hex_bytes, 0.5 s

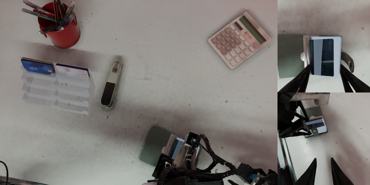R 240 752 -40, -52 75 40, 62 1 78, 35. L 99 793 -14, 15 94 30, 93 -3 -37, 68. Camera 817, -1 97 24, 100 1 0

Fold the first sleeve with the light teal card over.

8008008008008008009AE80480880581A7FB8094B6
